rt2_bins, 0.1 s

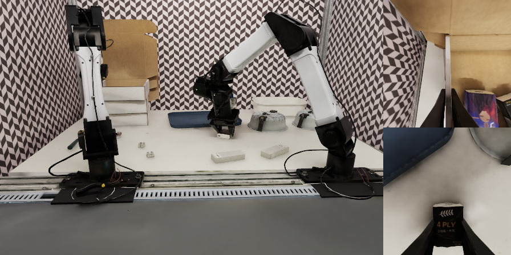R 325 -60 16, 35 -19 -92, -46 -89 1, 38. L 527 447 164, 64 2 -77, 3 -100 0, 8. Camera -633 101 340, 95 -3 -30, -4 -100 0

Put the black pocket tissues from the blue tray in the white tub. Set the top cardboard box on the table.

0 129 125 142 127 129 128 164 121 123 135 128 129 128 255
